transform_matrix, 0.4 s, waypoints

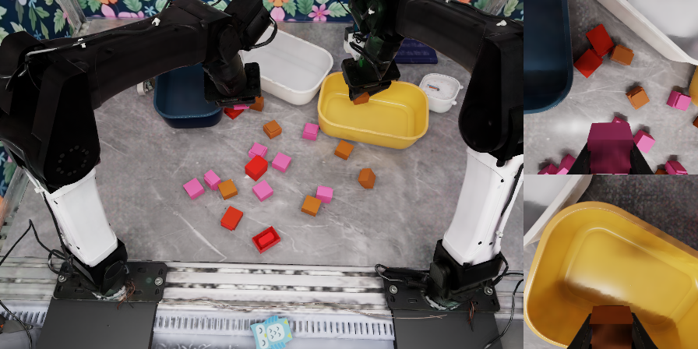R 400 -179 96, 14 1 -99, 25 -97 3, 31. L 343 78 129, 28 -11 -95, 6 -99 13, 31. Camera -133 20 693, 48 2 -88, 3 -100 0
right matrix: 0.959 0.246 0.143 0.400 0.248 -0.969 0.005 -0.179 0.139 0.030 -0.990 0.096; gripper: 0.031
left matrix: 0.958 0.057 0.281 0.343 0.092 -0.990 -0.111 0.078 0.271 0.133 -0.953 0.129; gripper: 0.031

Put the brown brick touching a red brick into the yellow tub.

right matrix: 0.937 0.312 0.160 0.412 0.307 -0.950 0.055 -0.169 0.169 -0.003 -0.986 0.059; gripper: 0.019
left matrix: 0.926 -0.100 0.364 0.404 -0.027 -0.979 -0.200 0.047 0.377 0.175 -0.910 0.141; gripper: 0.019
